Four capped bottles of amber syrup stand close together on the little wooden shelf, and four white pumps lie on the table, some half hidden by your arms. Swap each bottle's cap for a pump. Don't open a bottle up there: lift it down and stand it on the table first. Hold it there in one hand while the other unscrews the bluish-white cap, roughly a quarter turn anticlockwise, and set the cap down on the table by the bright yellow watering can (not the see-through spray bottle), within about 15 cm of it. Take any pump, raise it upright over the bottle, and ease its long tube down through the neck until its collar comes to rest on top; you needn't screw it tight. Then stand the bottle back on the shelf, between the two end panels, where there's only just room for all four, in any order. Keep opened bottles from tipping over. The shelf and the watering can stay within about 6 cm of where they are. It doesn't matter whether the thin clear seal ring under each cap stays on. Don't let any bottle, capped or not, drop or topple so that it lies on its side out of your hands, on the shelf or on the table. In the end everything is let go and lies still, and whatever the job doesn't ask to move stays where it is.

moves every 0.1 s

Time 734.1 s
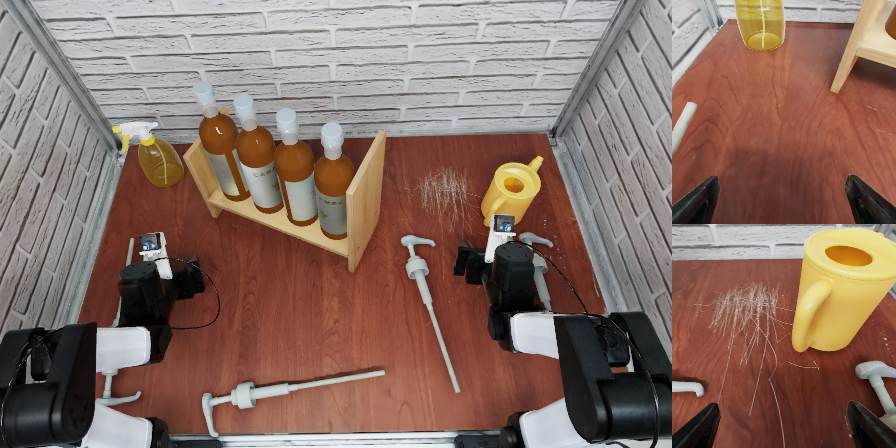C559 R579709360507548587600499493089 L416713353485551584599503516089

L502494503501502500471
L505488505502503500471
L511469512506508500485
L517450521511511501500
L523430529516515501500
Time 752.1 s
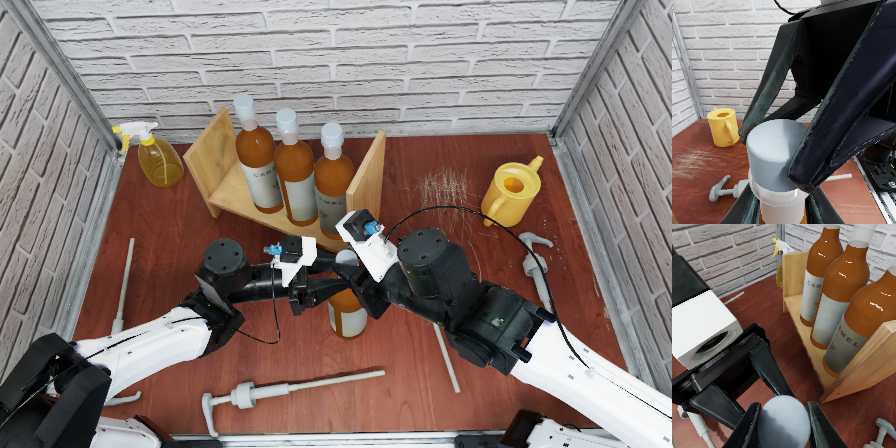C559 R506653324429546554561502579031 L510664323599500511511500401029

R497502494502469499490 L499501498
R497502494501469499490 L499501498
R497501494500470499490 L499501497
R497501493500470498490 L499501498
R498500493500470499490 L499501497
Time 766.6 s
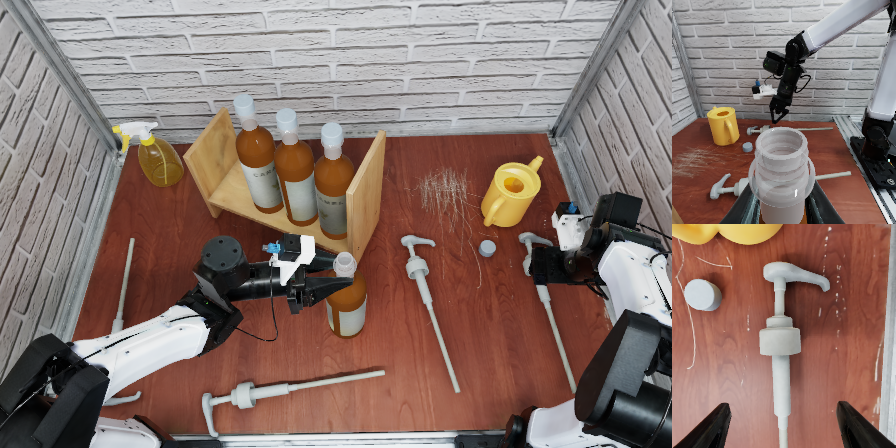C559 R608705342500595532600501498074 L509664323599501511511500401029

R501525517496500500500
R500530521496499500500
R500531523496500499500
R502529523497501498500
R503528524497501497500
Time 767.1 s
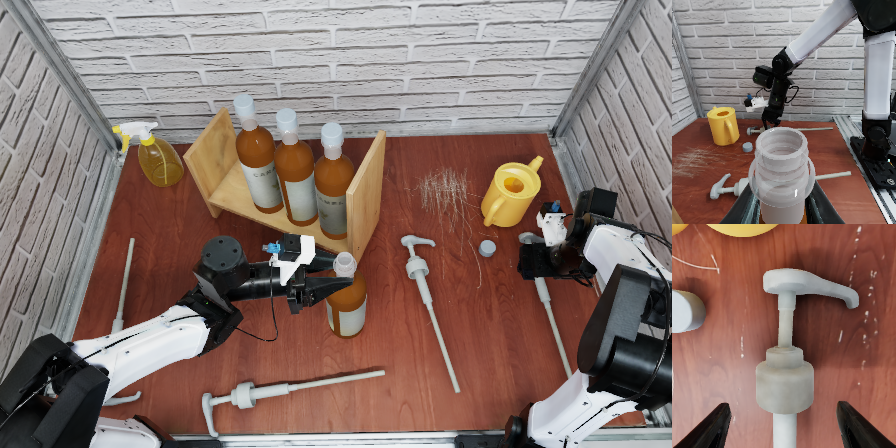C559 R607717349497597525600503501074 L509664323599501511511500401029

R503523519498501497500
R503518515498502498500
R503510508499502498491
R503505505500502498491
R502504502500502498495
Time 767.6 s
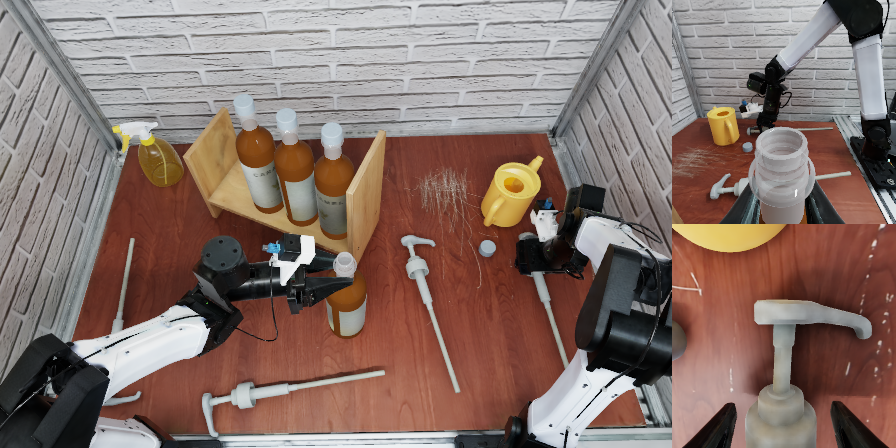C559 R607721354498597524600502502066 L509664323599501511511500401029

R501504501
R501504500
R500504499
R500504499499501499492
R500504498499501499492
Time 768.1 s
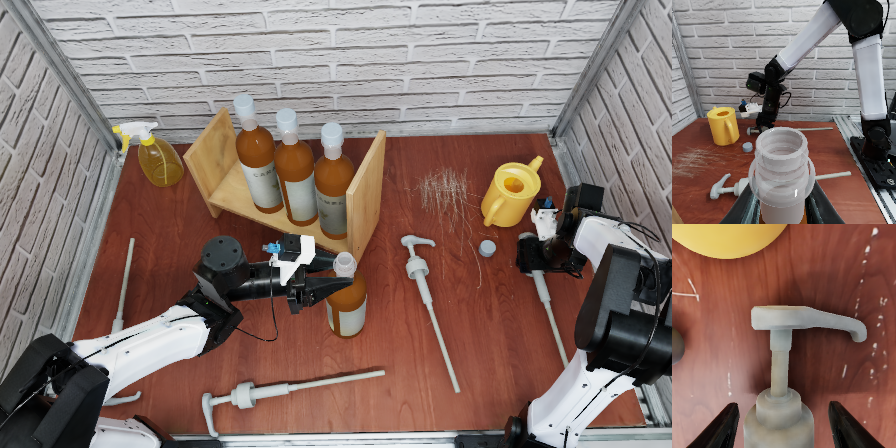C559 R608721354499597524600501501061 L509664323599501511511500401029

R500504498498501500495
R499503497
R499503497
R499501498
R499500498500499500460
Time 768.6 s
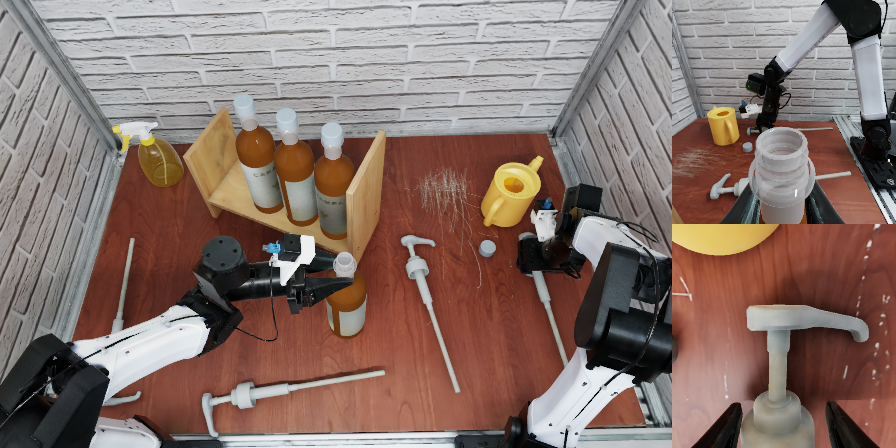C559 R608722354500597523600500500051 L509664323599501511511500401029

R499500498500499500460
R499500498500499500460
R499500498500499500460
R499500498500499500460
R499494497
R499487496502500500490
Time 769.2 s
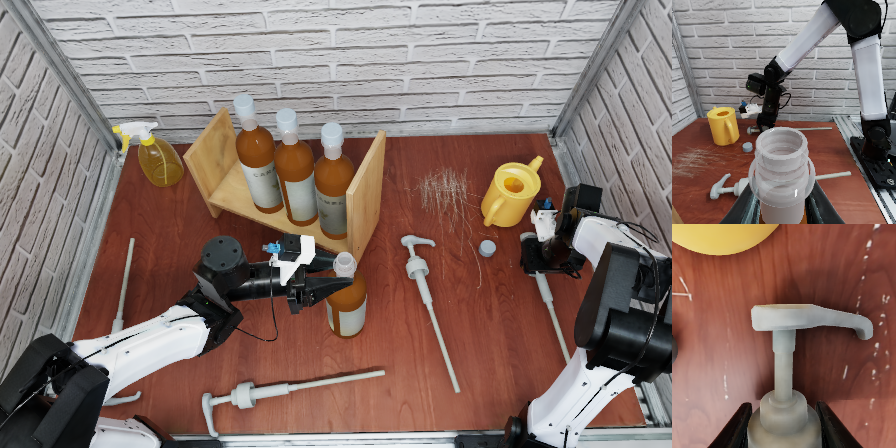C559 R608722354500597523600500500044 L509664323599501511511500401029

R498469492505499500490
R497450490509499500490
R491431491515497500490
R485422493520496500490
R477424491522494501490
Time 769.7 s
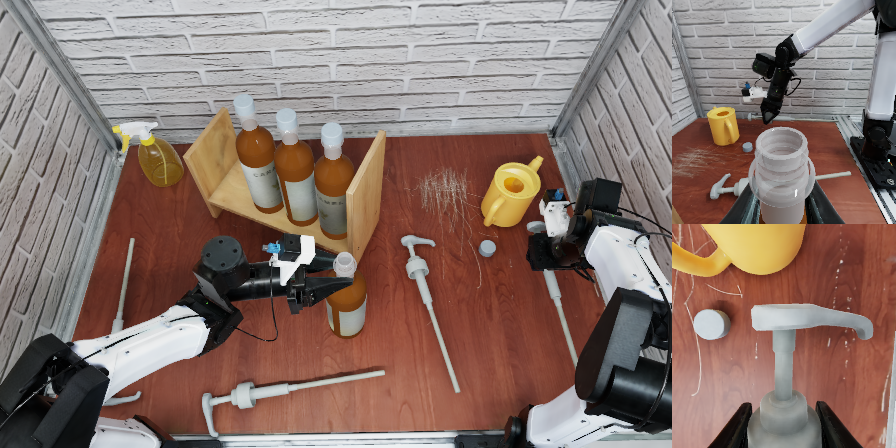C559 R604703350500593537600499502044 L509664323599501511511500401029

R471429490522492502490
R466433489521489503490
R461434491521486504490
R457435491521485504490
R454436491521484505490
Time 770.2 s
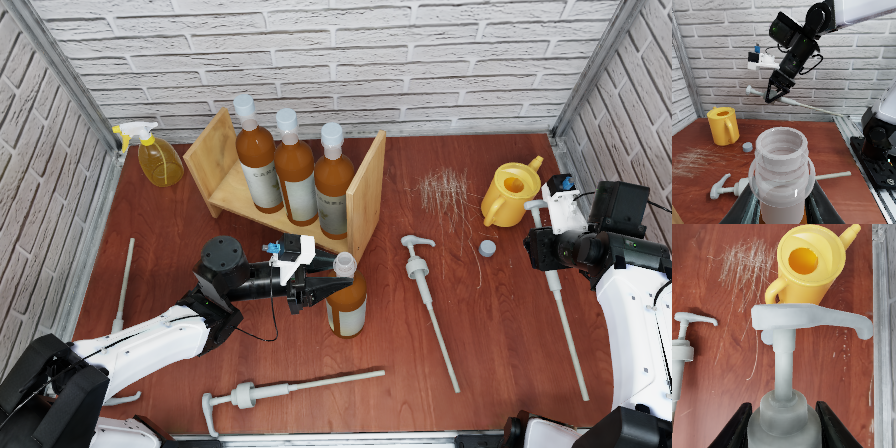C559 R592678345492580559599500514044 L509664323599501511511500401029

R452435491521483505490
R452433492522483506490
R451429493523483507490
R451424495525483508490
R450422495526484509490
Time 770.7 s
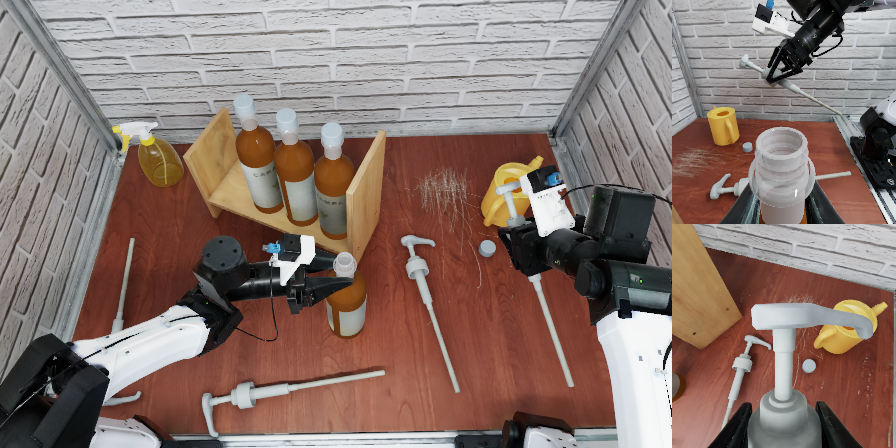C559 R574657340472564572594501535044 L509664323599501511511500401029

R451422495526486510490
R452420496527487512490
R468435499522492510490
R469432500523493510490
R466427499524493512490
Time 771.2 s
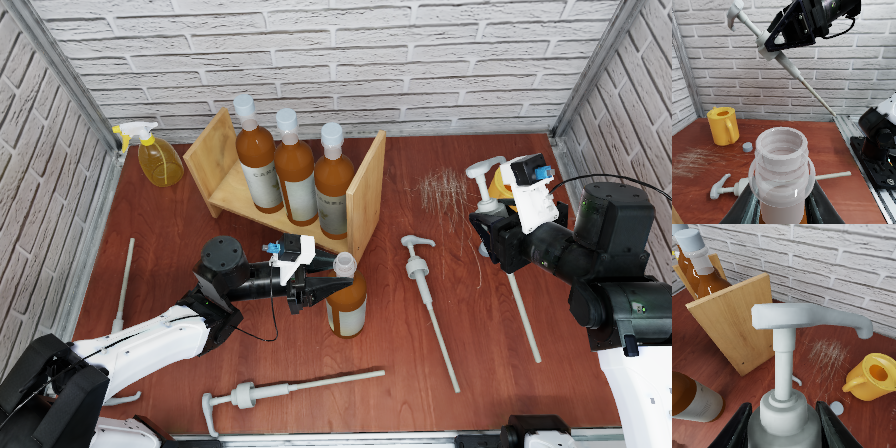C559 R557641338455546576587503550044 L509664323599501511511500401029

R457416497528491514490
R472426498525496511490
R474423497526497513490
R472420496526498514490
R478430497523498512490
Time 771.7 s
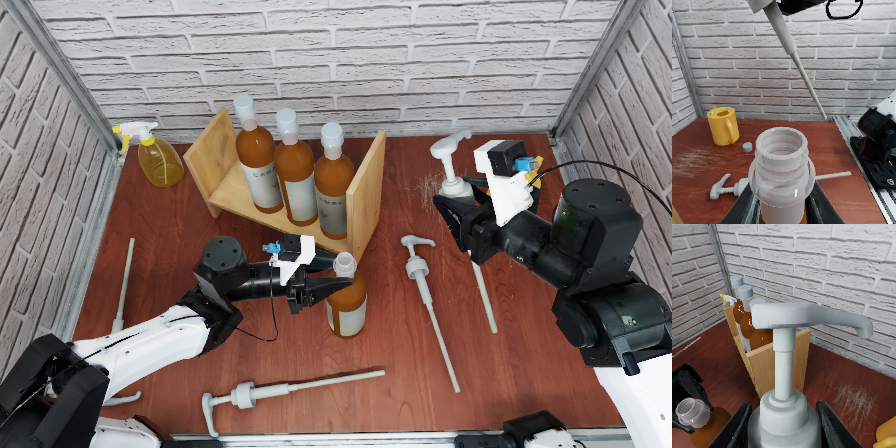C559 R541624335440525576579503561044 L509664323599501511511500401029

R476424495524498514490
R474420496525498516490
R462414492526496518490
R476427493522498516490
R479424492521499518490
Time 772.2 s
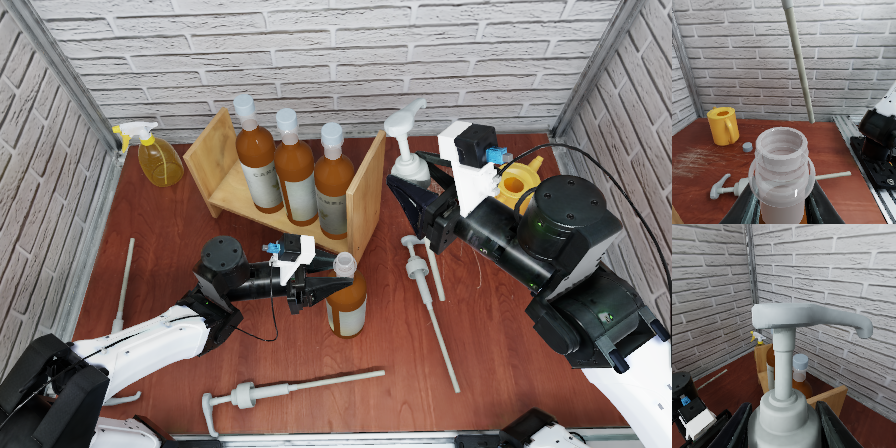C559 R526609333431505572572500569044 L509664323599501511511500401029

R476422489521498519490
R480430489518498517490
R477429486518497518490
R478431486517497518490
R470426482518494519490
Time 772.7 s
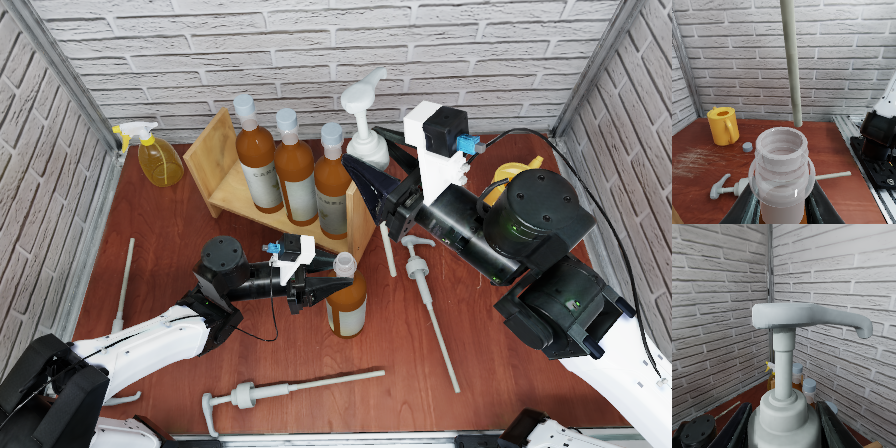C559 R510594329425487565565500576044 L509664323599501511511500401029

R478434484515495518490
R491443488513498516490
R505453491511501513490
R511459492509502512490
R512463492508502511490
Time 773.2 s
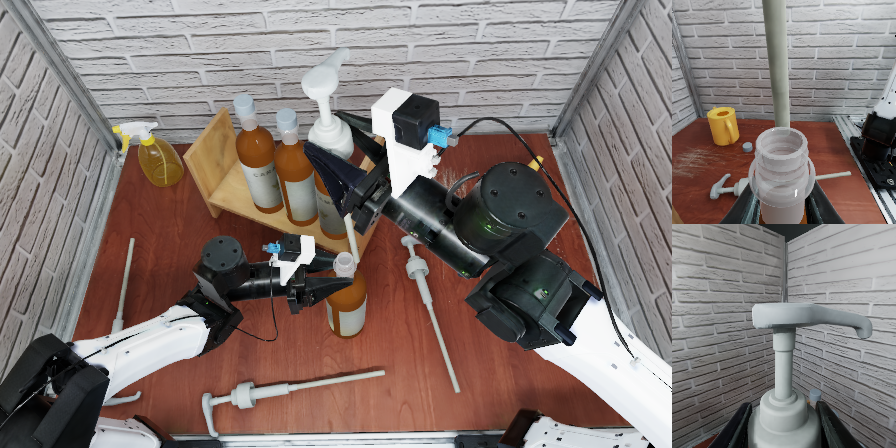C559 R503588327423479560562499579044 L509664323599501511511500401029

R512464492508502510490
R511464491508501510490
R511464491508501510490
R510468492507501509490
R508478495505501507490
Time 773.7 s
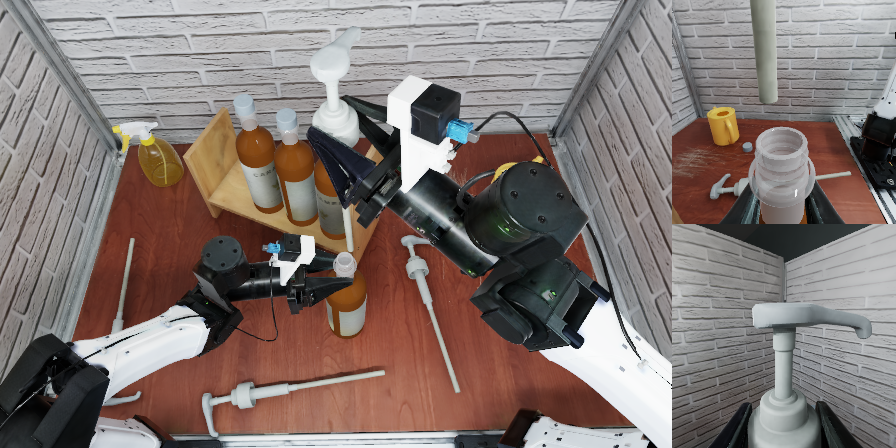C559 R505580325426470560563499578044 L509664323599501511511500401029

R505491498502501503490
hold
R500503501
R500503500
R500503500
R500503500
R500503500
R500503500
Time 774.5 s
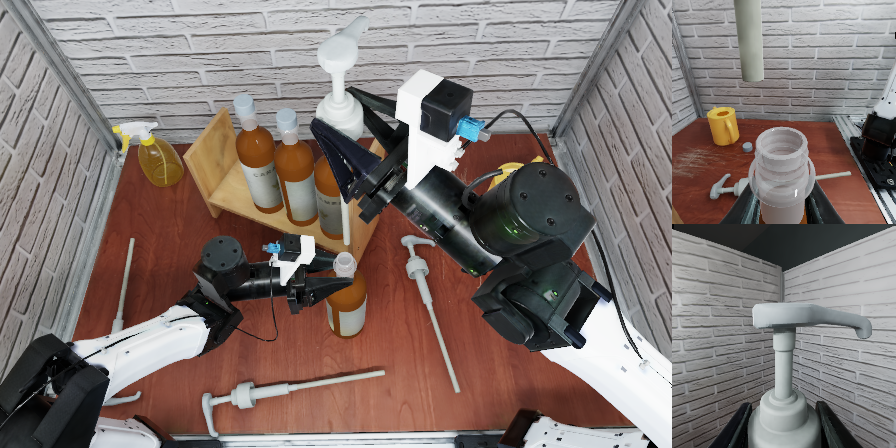C559 R505578325427467560563500577044 L509664323599501511511500401029

R500503500
hold
hold
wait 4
R499503500499500501490
R499506500498500501490
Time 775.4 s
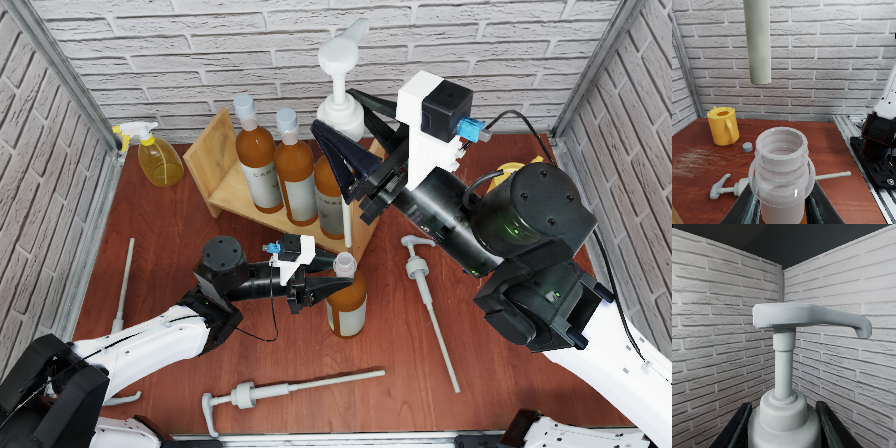C559 R506578325427468560563500577044 L509664323599501511511500401029

R499510501497500502490
R499514501497500502490
R499516501
R500514501
R500513500
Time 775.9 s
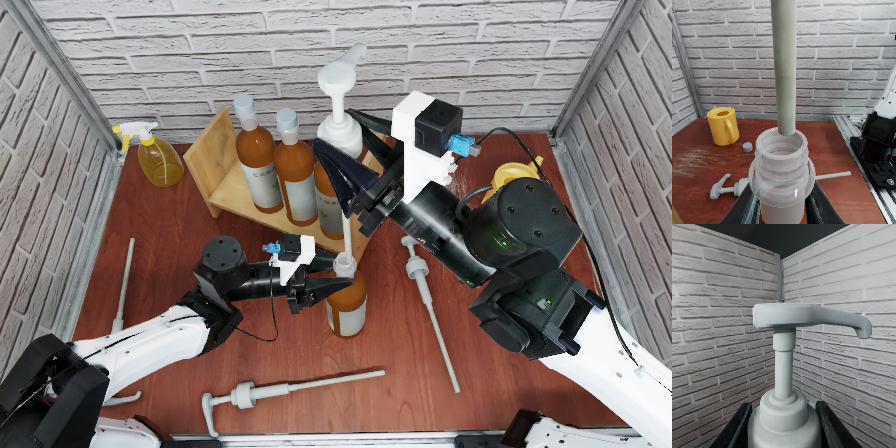C559 R505585325426472561563503578044 L509664323599501511511500401029

R501511499502501503490
R501521499502501503490
R501529499502501503490
R501536499502501503490
R501537499503500503490
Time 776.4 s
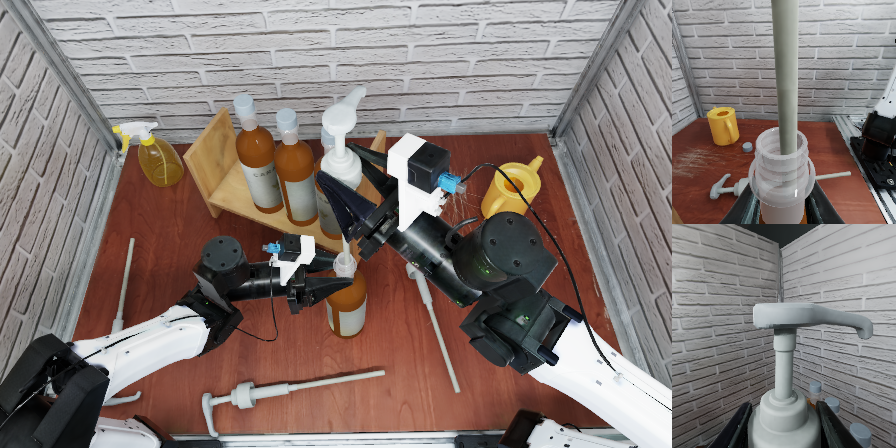C559 R505600325426473562563503577044 L509664323599501511511500401029

R502529499503500504490
R502527498504500504490
R503526497504500505490
R504524497504500505490
R503521497504500505490
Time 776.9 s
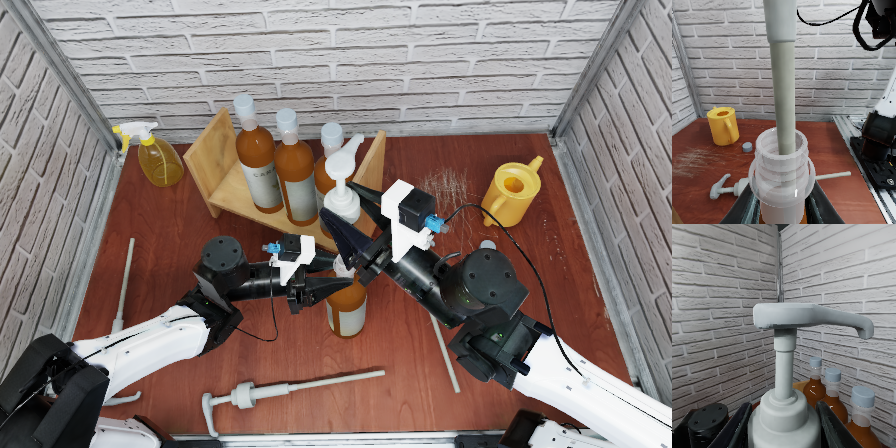C559 R505617326426474562563504577044 L509664323599501511511500401029

R503514497505500505490
R503510497505500505490
R503508497504500504490
R502506498504500504490
R502505498503500503490
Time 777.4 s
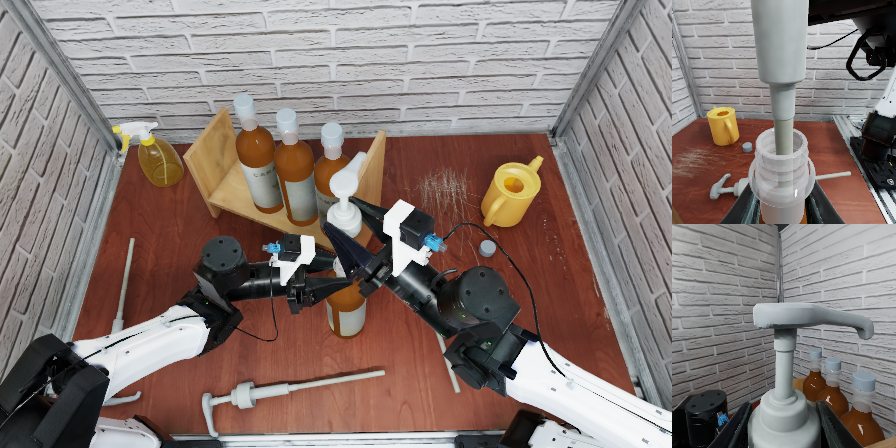C559 R506623325427471562563504577044 L509664323599501511511500401029

R501505499503500502490
R500506500
R500508500
R500510500
R499510501
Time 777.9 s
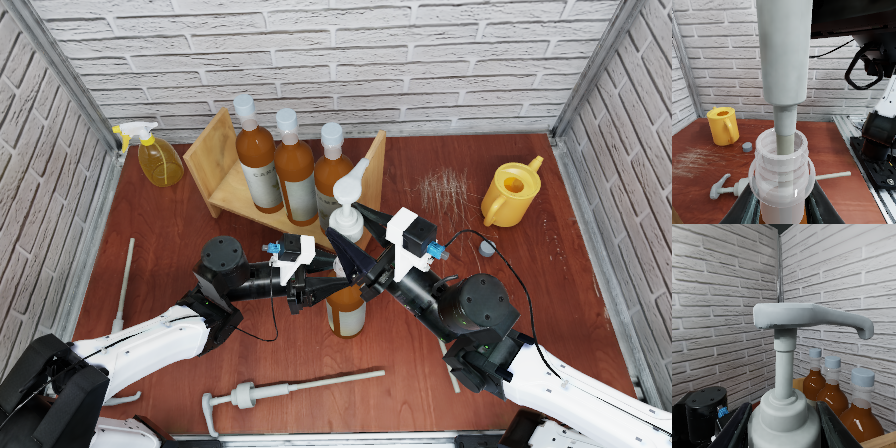C559 R506625324427470561563504577044 L509664323599501511511500401029

R499507501
R498504501
R499503501
R498504501
R498505502
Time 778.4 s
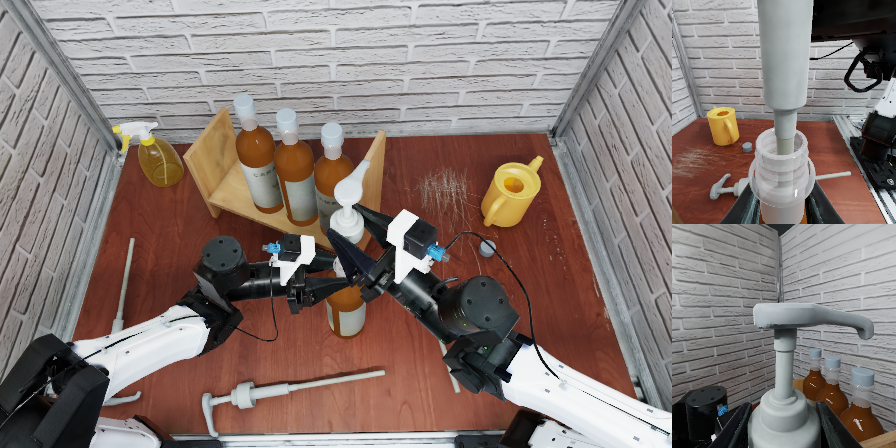C559 R507626324427469561563504577044 L509664323599501511511500401029

R498505502
R498504502
R499502501
hold
hold
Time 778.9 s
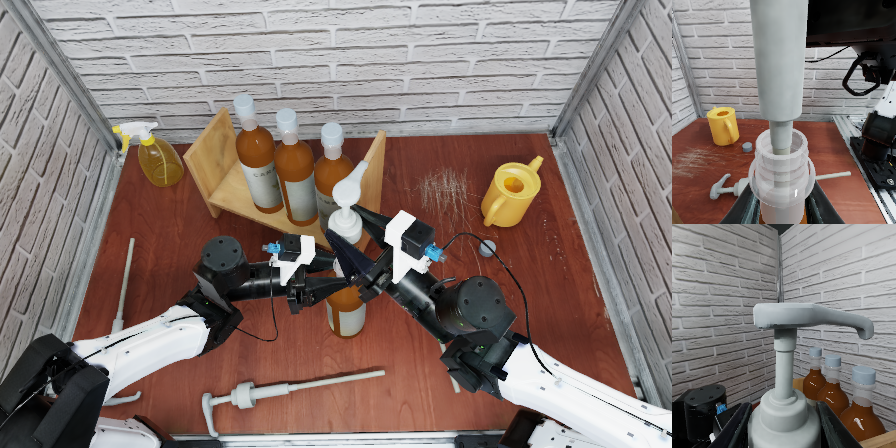C559 R506626325427469561563504577044 L509664323599501511511500401029

hold
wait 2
R500504500
R501507500
R501510500
R501511500499500499490
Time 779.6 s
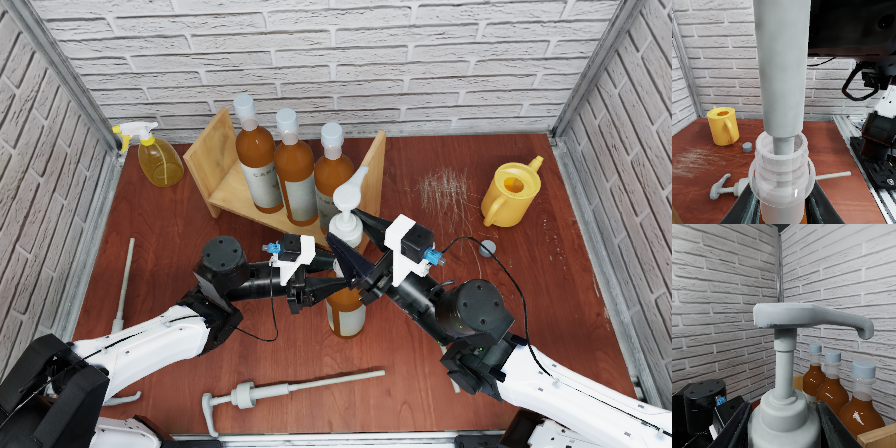C559 R506629325427470561563504577044 L509664323599501511511500401029

R500511500
R500511500
R500513500
R500518500
R500520500
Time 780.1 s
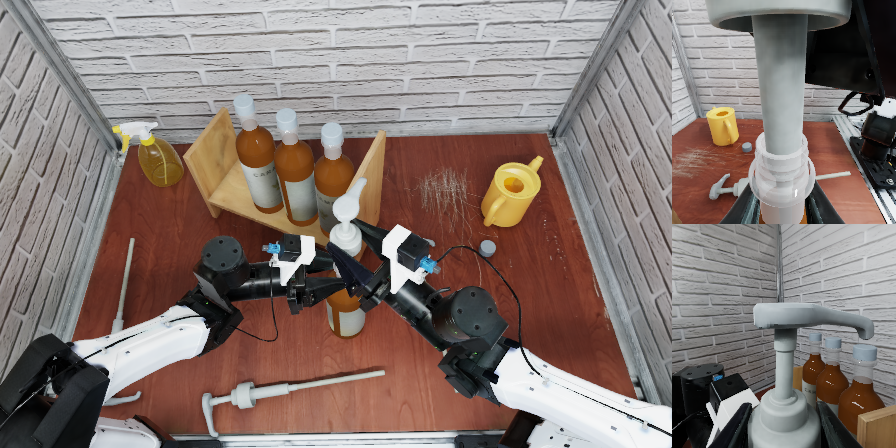C559 R506636325427471562563503577044 L509664323599501510510500401029

R500521499500499500490
R501522499
R501520499
R501512499
R501510499
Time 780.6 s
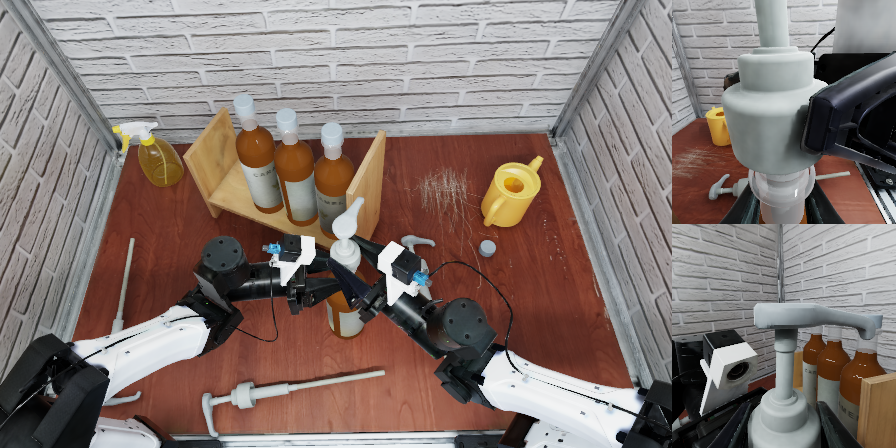C559 R506647325426474562563503578044 L510664323599501510510500401029

R502505499502500503490
R502505499
R501505500
R502502500
R502501500
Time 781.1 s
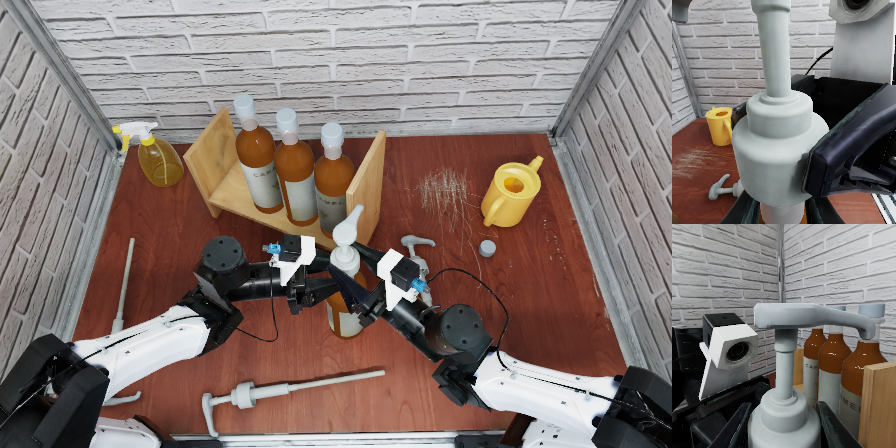C559 R506651324425473561563503578044 L510664323599501510510500401029

R502502500501500501490
R501504500
R501505500
R502504500
R501504500
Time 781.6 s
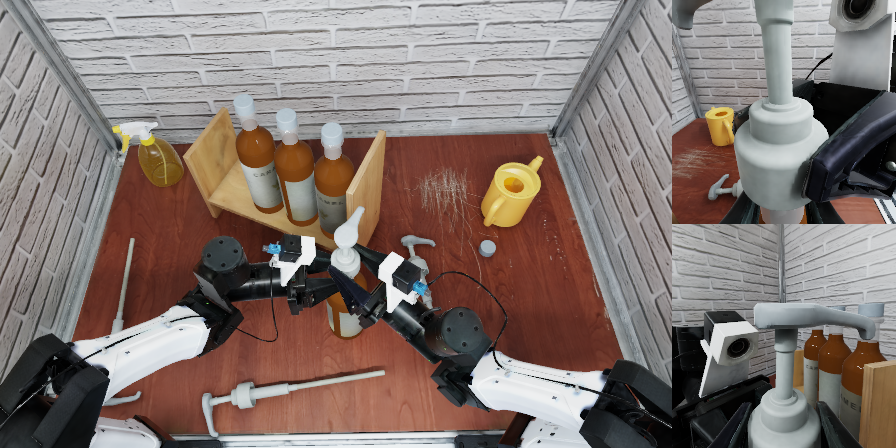C559 R506652324426471560562503578044 L510664323600501510510500400029

R501504501
R501504501 L499500502
R501504501 L499500502
R501504501 L499500502
R501504501 L499500502
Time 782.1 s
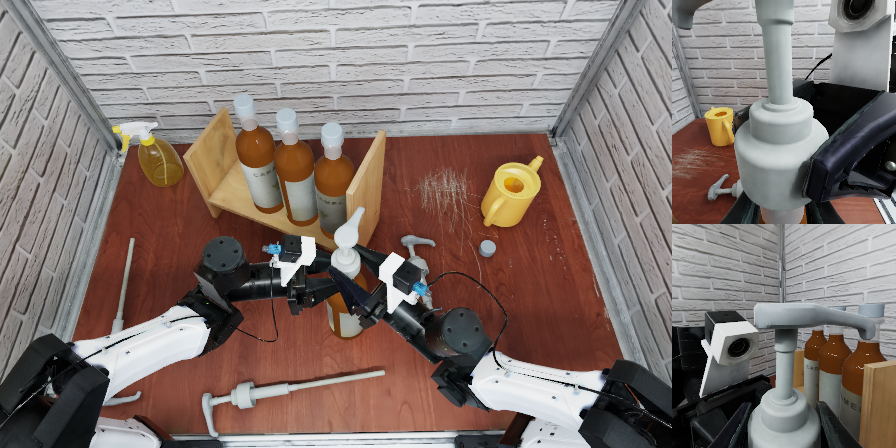C559 R506652324426471560562502578044 L510664323600501510510500400029

R500504501 L499500502
R500504501 L499500502
R500503501 L499500502
R500503501 L499500502
R500503501 L499500502
R500503501 L499500502
R500503501 L499500502
R500503501 L499500502
R500503501 L499500502
R500503501 L499500502
R500503501 L499500502
R500503501 L499500502
R500503501 L499500502
R500503501 L499500502
R500503501 L499500502
R500503501 L499500502
R500503501 L499500502
R500503501 L499500502
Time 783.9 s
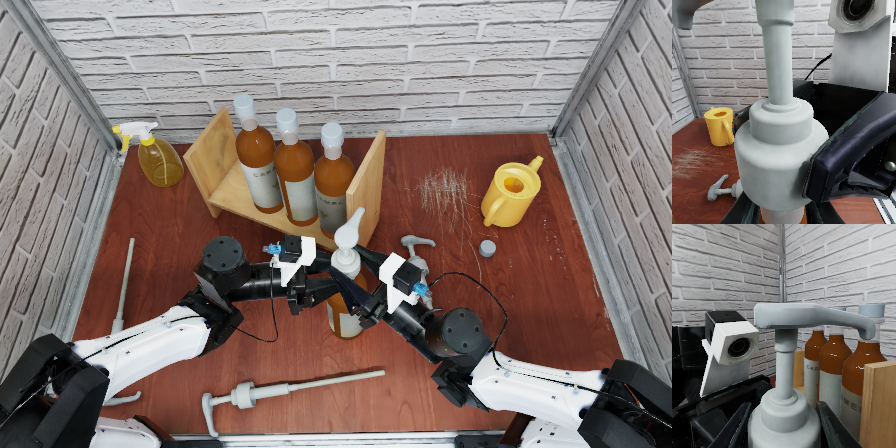C559 R506652324425471560562502578043 L510664323600501509509500400029

R500503501499500500528 L499500502
R500503501499500500528 L499500502
R500502501499500500525 L499500502
R498492499 L499500502
R498492499 L499500502
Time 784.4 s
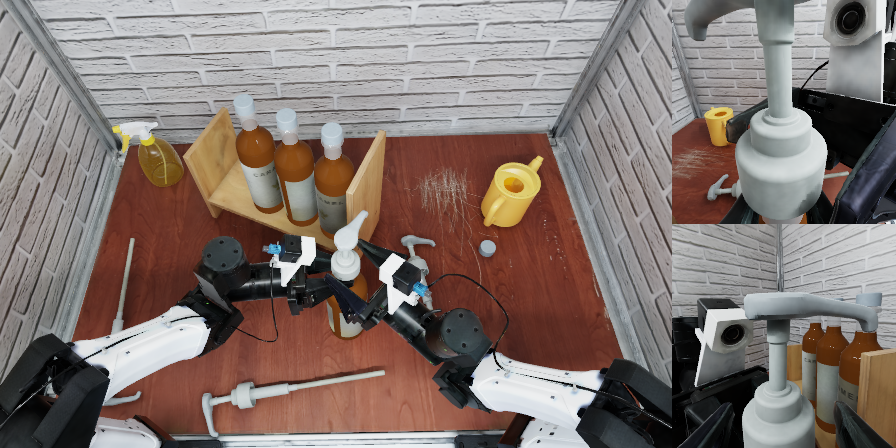C559 R506655324426474562563503577070 L510664323600501510510500400029

R498492499 L499500502
R502492495 L499500502
R506491492
R517490482 L500491501502499499490
R528488473 L500482501504499498490
R525489476 L500481501504499497490
R525490476 L500473502505499496490
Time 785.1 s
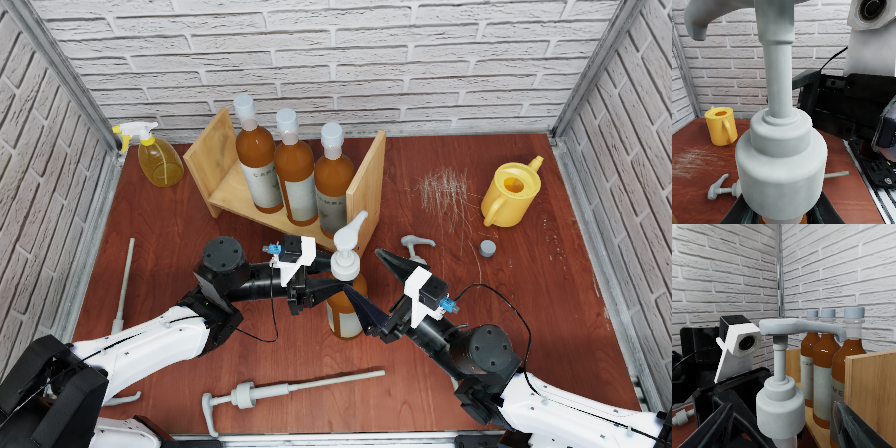C559 R514651318426471561563504577070 L510664323600501510510500400029

R524498476 L500465502507499495490
R521502479 L500464502507499495490
R516500484 L500465502506499495490
R509505489498499497500 L500465501507499494490
R503511494497499496500 L500465501507500494490
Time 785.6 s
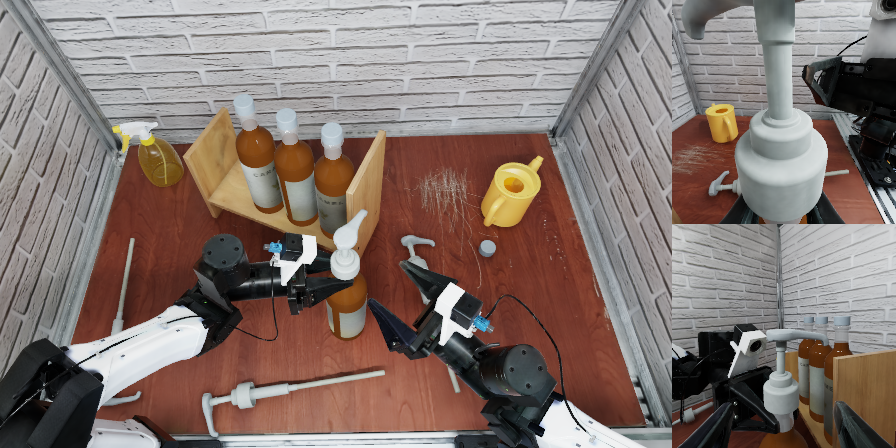C559 R522649312427470562564504577070 L509664323599503511511499401029

R501508495498499497500 L500465501507500494490
R501503497 L500465501507500493490
R500501498 L500465500508500493490
R501498497 L494464504508498493490
R501496497 L489462507508496494490
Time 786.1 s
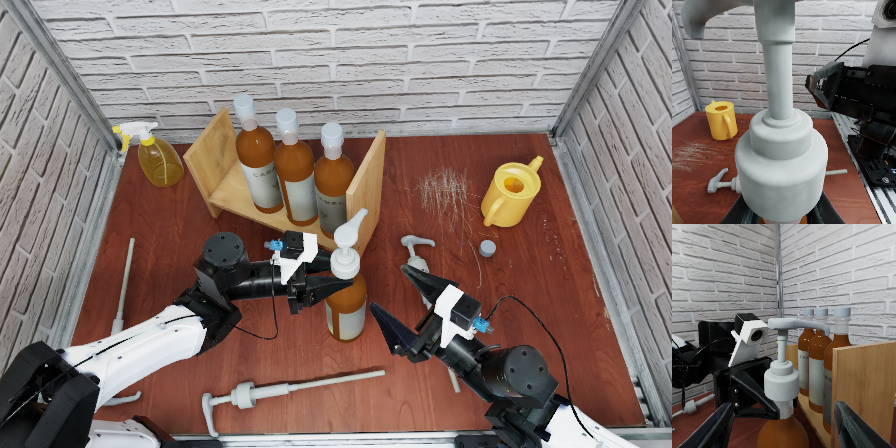C559 R523650311426473562564504577070 L509664323599505511511496401029

R501496497 L478458513510492494490
R501497497 L469453521512489494490
R501496497 L467450524514487494490
R501495498 L465446526518485493490
R500495498 L465440526522485493490
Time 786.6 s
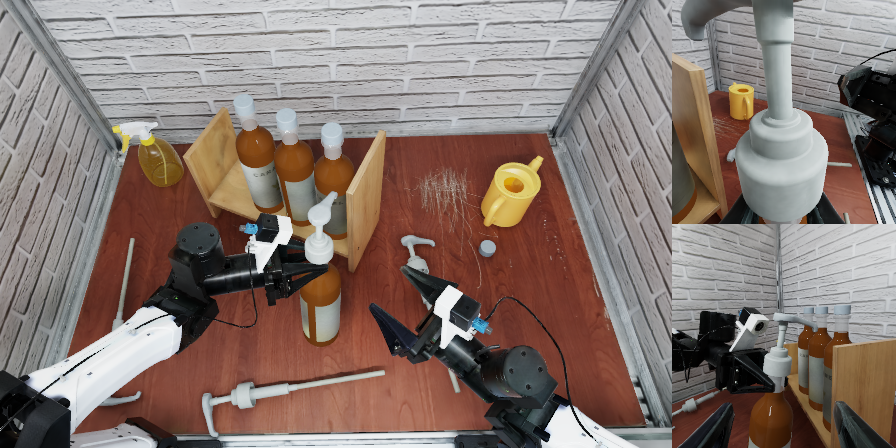C559 R523651311426474562564504577070 L498664329597512523525485404029

R500496499 L463435527525484493490
R500497499 L473435520527488493490
R500498499 L482434514530492493490
L480428515532491493490
L485428512532494493490
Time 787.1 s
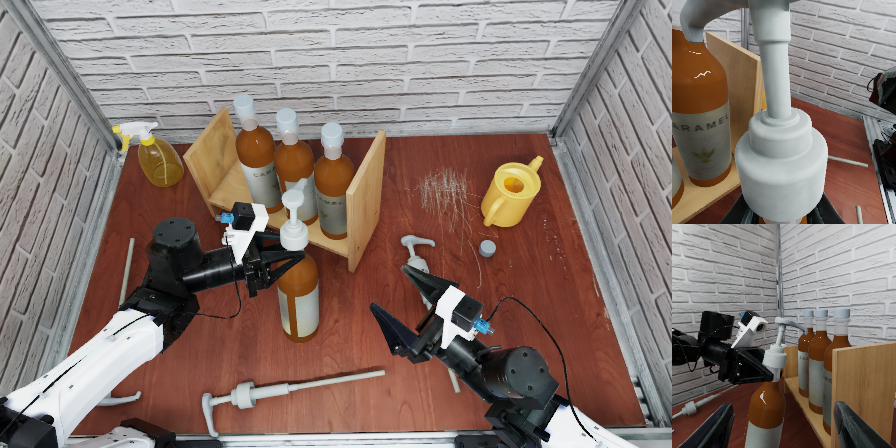C559 R523650311427472562564504577070 L488664335592516536538481410029

L487428511532495493490
L494428508534497493490
L499427505535499492490
L499427504535499492490
L499427504535499492490
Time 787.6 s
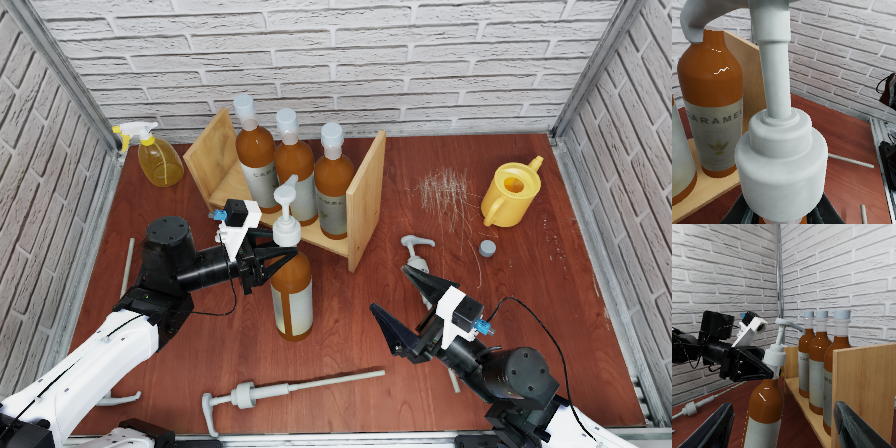C559 R523650311427472562563504577070 L486664336590518539542481411029

L499428504534500492490
L487424511533495492490
L488427510532496492490
L478431514529492493490
L482443511526493494490
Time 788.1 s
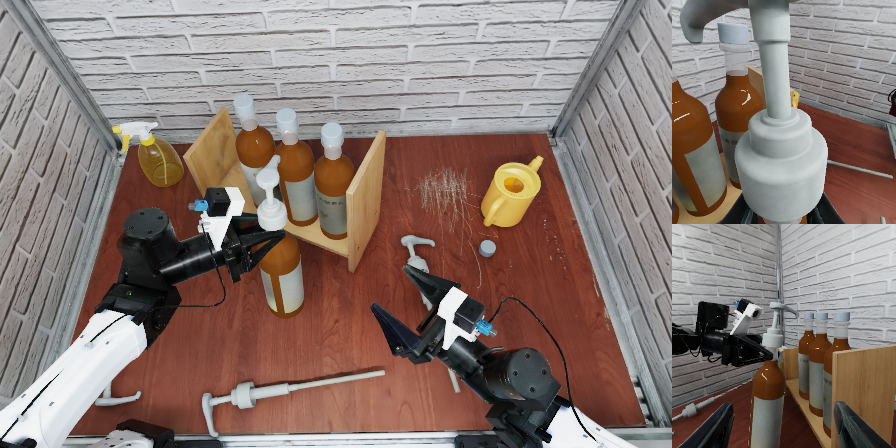C559 R523649311427471562563504577070 L480654340587513547548491413029

L476450514522491495490
L471451518521489496490
L465448521522487496490
L472445518524489496490
L472440517526488497490
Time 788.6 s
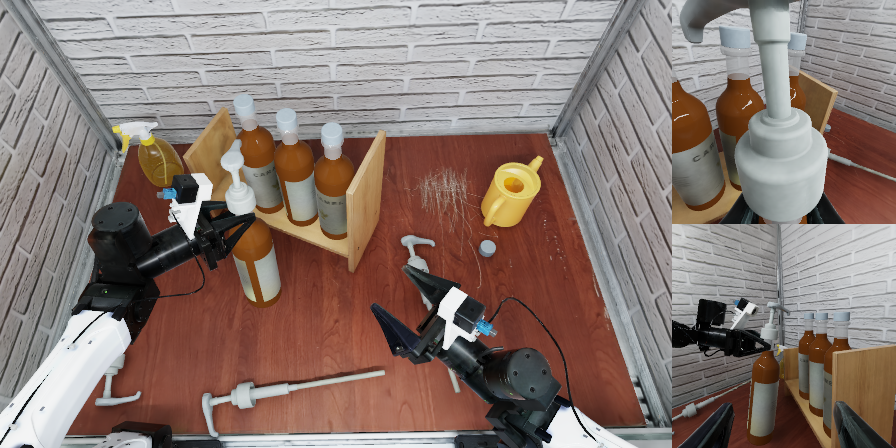C559 R523649311427471562563504577070 L467653347578515560562489422029

L471437517527489497490
L467436519526488497490
L471439517526489498490
L472439519526489499490
L472439520526489499490
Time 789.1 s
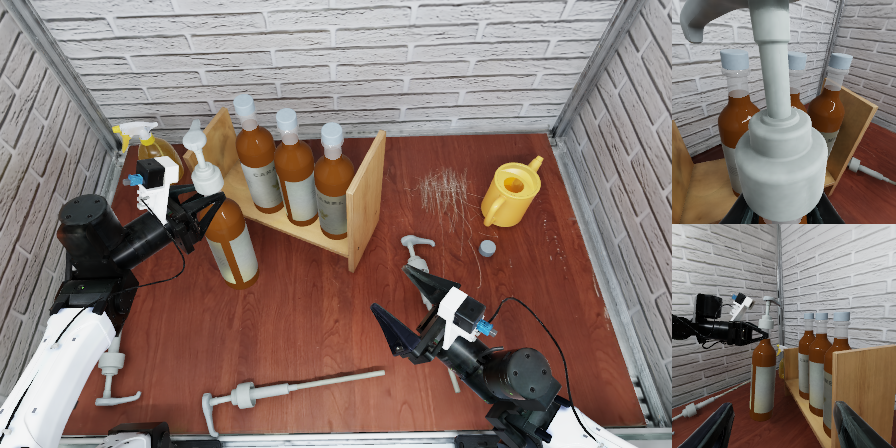C559 R523649311427471562563504577070 L455648353568513572574492433029

L469438524526487499490
L473442523526489499490
L473442529527487500490
L474441533527486500490
L472437538529484500490
